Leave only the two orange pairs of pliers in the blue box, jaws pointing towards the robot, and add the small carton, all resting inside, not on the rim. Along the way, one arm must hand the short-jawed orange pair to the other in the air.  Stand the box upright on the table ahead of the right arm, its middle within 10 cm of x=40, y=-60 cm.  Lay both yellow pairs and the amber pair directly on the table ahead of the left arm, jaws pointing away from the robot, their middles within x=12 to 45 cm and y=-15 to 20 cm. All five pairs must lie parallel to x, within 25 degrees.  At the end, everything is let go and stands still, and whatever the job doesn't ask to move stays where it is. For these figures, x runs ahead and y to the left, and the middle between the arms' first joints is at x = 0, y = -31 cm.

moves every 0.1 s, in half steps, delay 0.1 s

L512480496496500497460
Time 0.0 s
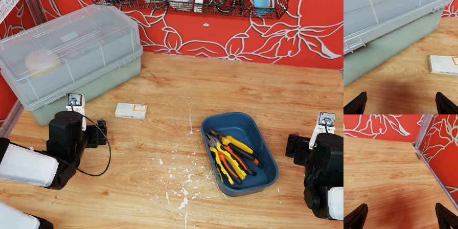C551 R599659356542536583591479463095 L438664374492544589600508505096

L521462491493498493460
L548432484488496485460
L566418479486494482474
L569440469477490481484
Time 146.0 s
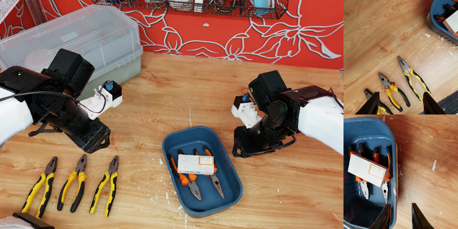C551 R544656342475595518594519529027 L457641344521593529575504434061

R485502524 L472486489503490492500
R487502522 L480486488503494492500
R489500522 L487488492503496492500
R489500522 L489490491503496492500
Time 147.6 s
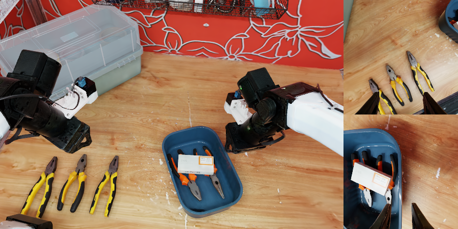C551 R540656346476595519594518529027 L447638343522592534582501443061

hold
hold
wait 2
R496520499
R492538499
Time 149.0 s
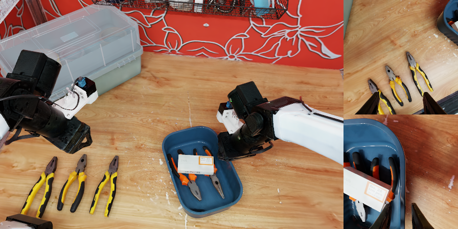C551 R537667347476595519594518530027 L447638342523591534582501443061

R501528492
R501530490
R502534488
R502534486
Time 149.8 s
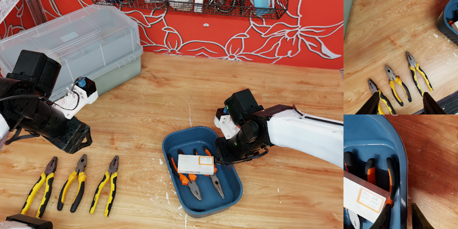C551 R536672347475595520594518530027 L447638342523591534582501443061

R506516487
R506516485
R506514485
R506512487
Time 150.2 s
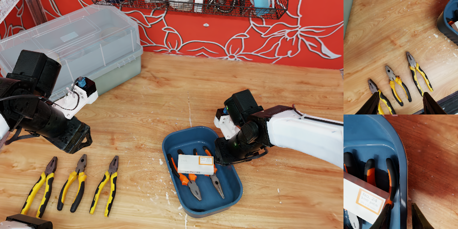C551 R536673346475595520594518529027 L447638342523591534582501443061

R503506494
R501504496
R502502498
hold
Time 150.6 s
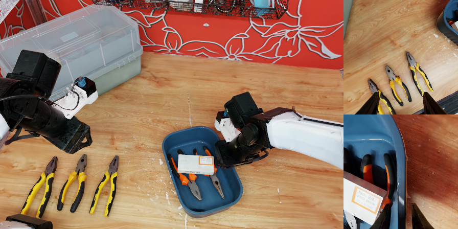C551 R536674345476595519594518529027 L447638342523591534582501443061

hold
hold
hold
R500498502500498500472
R500498502500498500472
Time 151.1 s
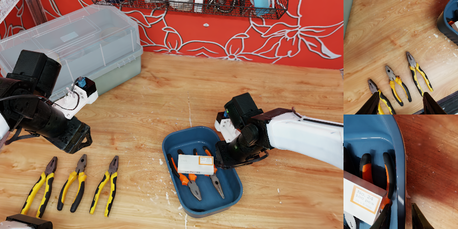C551 R536674345476595518594518529019 L447638342522591534582501443061

R500498502500498500490
hold
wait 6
R498480502
R498462502
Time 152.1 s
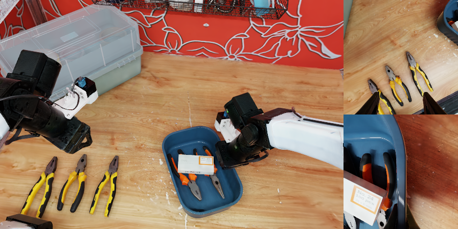C551 R536674345476595518594518530004 L447638342522591534582501443061

R513450504502502500496
R523442509502506504496
R546446516503514506496
R566446526507520507496
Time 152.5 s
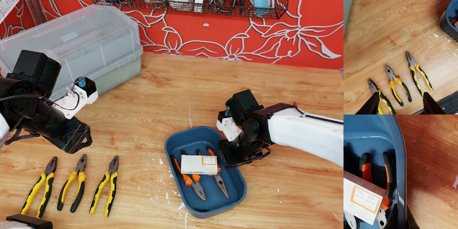C551 R540673344480597515595515529004 L447638342522591534582501443061

R556448527509520509496
R554452531513518510496
R555454533514518512496
R552456532514516512496
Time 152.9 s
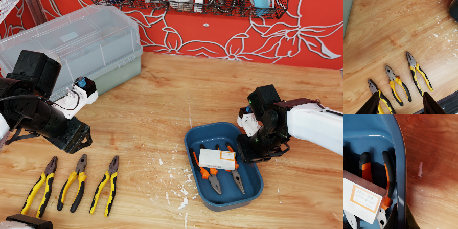C551 R552672347485598515597513518004 L447638342522591534582501443061

R559456533514518512496
R559456533516518512496
R553456534516516512496
R557456537516516512496
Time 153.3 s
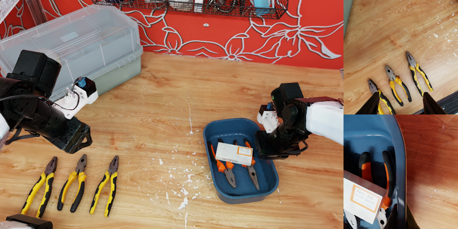C551 R565672349487598516599512508004 L447638342522591534582501443061

R562456540516516512496
R556456541518516512496
R556460545518516512496
R556466545516516512496
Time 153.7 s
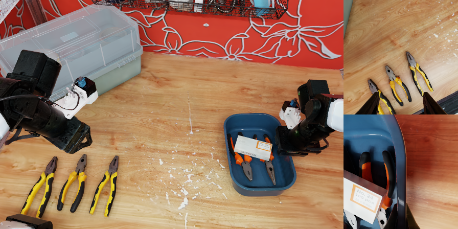C551 R578670351489598519599511498004 L447638342522591534582501443061

R552470544514514512496
R558470545514516512496
R558468545516518512496
R552468544516516514496
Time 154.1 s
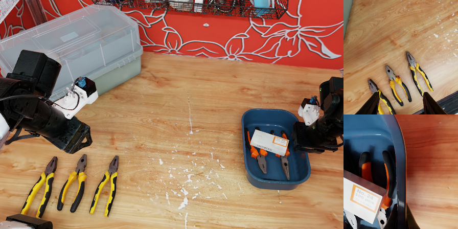C551 R591670354492598520599511488004 L447638342522591534582501443061

R546472540516516514496
R533476540516512512496
R519476536516510512496
R507484535516506512496
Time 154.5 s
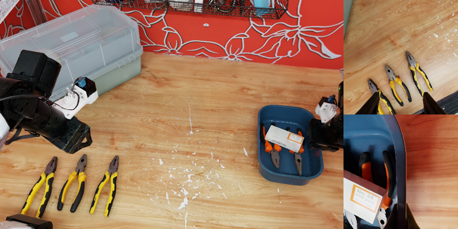C551 R601671357494598520597510480004 L447638342522591534582501443061

R500488534518504512496
R500494532518502512496
R500490530515502510496
R497492527513502508496
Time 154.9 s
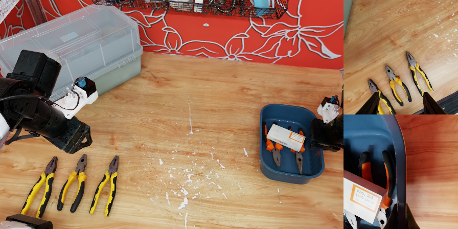C551 R602673358492597522597513479004 L447638342522591534582501443061

R495496523513502506496
R495500521511504507496
R494504519511504507496
R494508519511504507496
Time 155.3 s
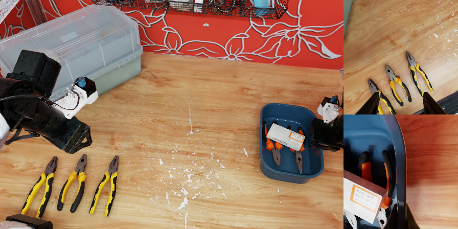C551 R603673359491597523597514480004 L447638342522591534582501443061

R496506517511504505496
R496504515511504505496
R498502512508504503496
R498502512508504503496
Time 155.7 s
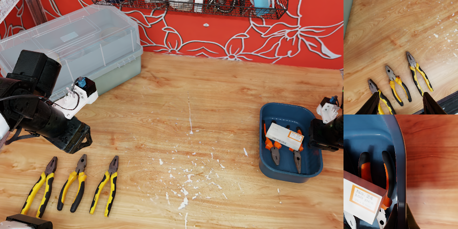C551 R602674359489596524597516480004 L447638342522591534582501443061

R498500512508504503496
R498500512506504503496
R497500510506504503496
R499498508504504501496
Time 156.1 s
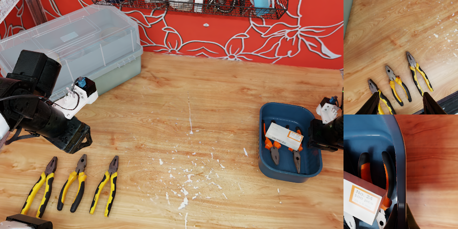C551 R602675360489596525597516480004 L447638342522591534582501443061

R499498508
R499498504
hold
hold
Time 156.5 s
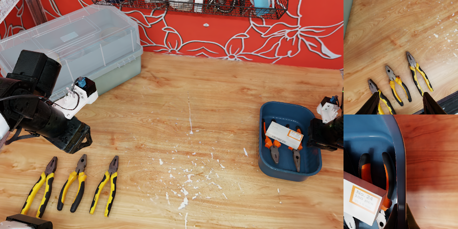C551 R602675361489596527596517479004 L447638342522591534582501443061

hold
hold
R498498498500500502523
R498498498500500502523
R498498498500498500518
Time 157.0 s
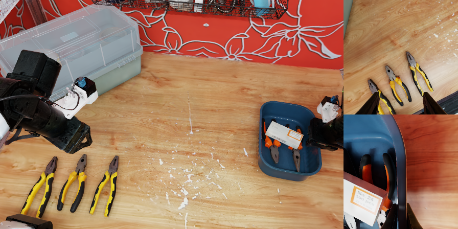C551 R602674362489595529596518479017 L447638342522591534582501443061

R499500490
R501502490
R503502490
R506478487
R511454489
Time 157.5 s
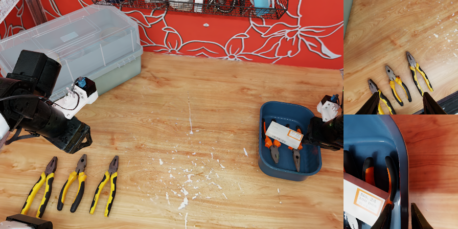C551 R602674362488595529596519479026 L447638342522591534582501443061

R514426486
R519400489
R515388472507502489500
R508388451506504483500
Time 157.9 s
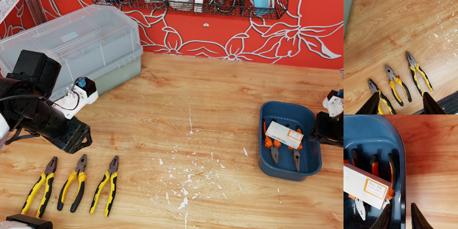C551 R603665360489595529596518478026 L447638342522591534582501443061

R500388421505508477500
R497390402505510475500
R498434420498510482500
R502474451495508491500
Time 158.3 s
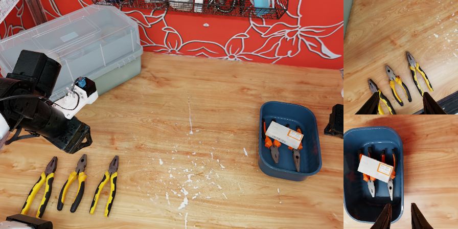C551 R603645351499593537597510477026 L447638342522591534582501443061

R505508479489506495500
R505520489490504499500
R503516494492502499500
R504514498494502499500
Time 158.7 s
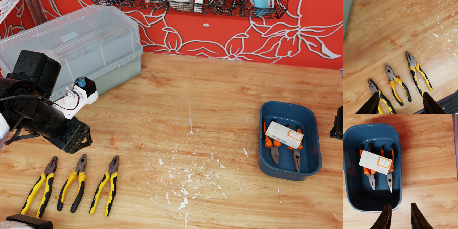C551 R603643347502593537597508475026 L447638342522591534582501443061

R502512498494502499500
R502506498
hold
hold
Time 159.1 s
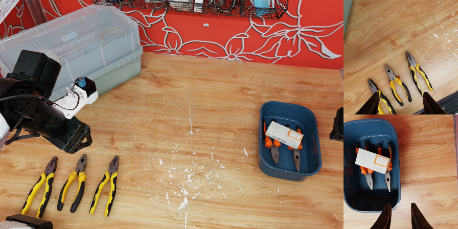C551 R603644346503594534596507474026 L447638342522591534582501443061

hold
hold
hold
hold
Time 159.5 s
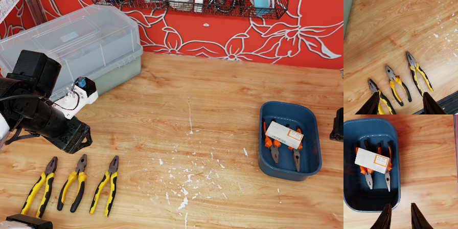C551 R603644346503594533596506474026 L447638342522591534582501443061

hold
hold
hold
hold
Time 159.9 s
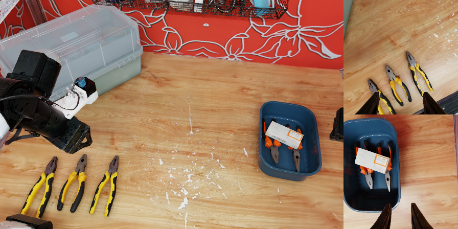C551 R603644346503594533596506474026 L447638342522591534582501443061

hold
hold
hold
hold
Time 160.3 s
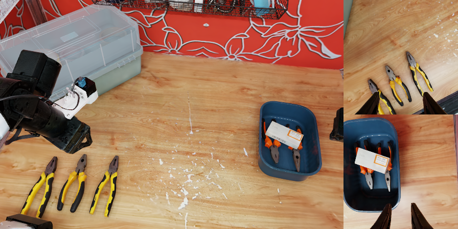C551 R603644346503594533596506474026 L447638342522591534582501443061

done
